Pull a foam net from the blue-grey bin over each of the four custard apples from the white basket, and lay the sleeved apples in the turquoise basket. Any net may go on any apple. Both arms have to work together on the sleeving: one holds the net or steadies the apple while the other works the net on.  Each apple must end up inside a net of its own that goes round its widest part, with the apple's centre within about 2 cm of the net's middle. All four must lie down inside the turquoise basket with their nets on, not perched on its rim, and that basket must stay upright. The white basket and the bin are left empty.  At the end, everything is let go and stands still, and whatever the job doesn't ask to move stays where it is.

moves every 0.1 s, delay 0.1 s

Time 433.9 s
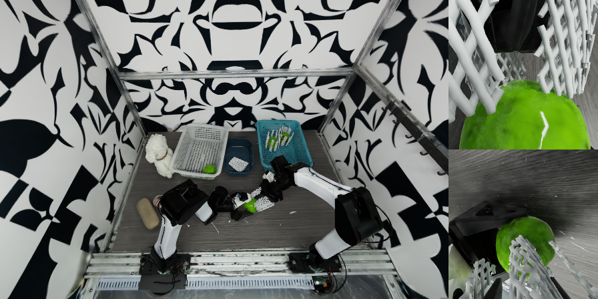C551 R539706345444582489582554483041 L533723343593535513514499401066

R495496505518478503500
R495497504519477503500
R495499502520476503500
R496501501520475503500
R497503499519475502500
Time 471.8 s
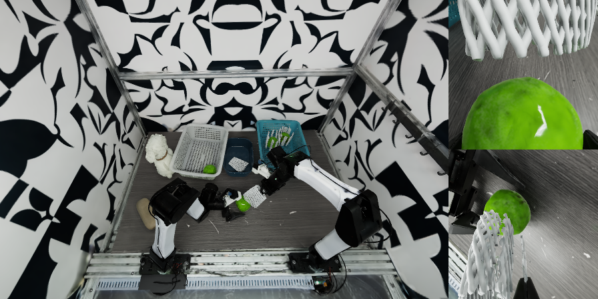C551 R541695347461592494571535561002 L523723345593536512513498401091

R490500511508492497499 L500501504
R493499512507495498499
R495499511506498498499
R495499510505499499499
R495499509504499499499
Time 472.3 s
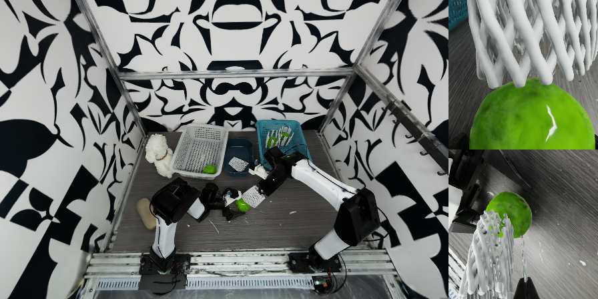C551 R540696348462592495569532566002 L523723346593536513514499401091

R494498508504499499499
R495499507503499499499
R497499506
R499500503
hold
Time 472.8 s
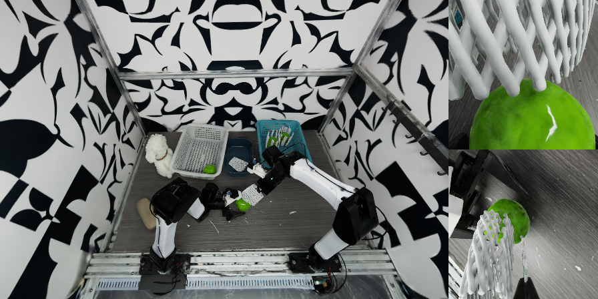C551 R538695350463593497568529567002 L523723346593536513514499401091

hold
L500500499500500500468
L500500499500500500468
L500500499500500500483
L499500500500500500492
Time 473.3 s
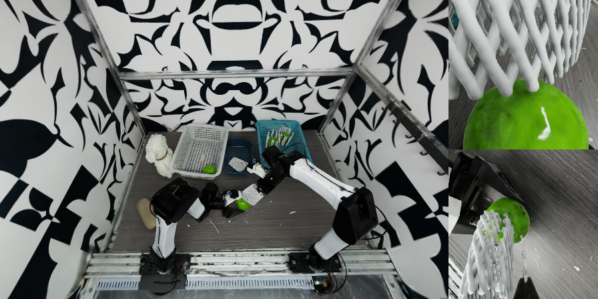C551 R538695350463593498568529567002 L523723346593536513514499401067

L500500500500500500493
L500500499500500500493
hold
hold
hold
hold
L500499500
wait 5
R497504500
R494508501
R493510501
R494512501499502500499
R497510499496508500499
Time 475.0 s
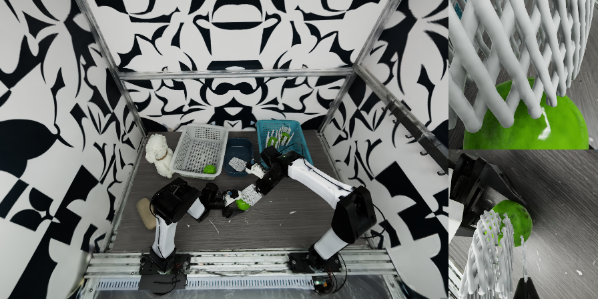C551 R536696350463593498568529568002 L523723346592536513514499401067

R500510497493513499499
R502511495489519498499
R503511493487522498499
R503511492485524497499
R503510491484525497499
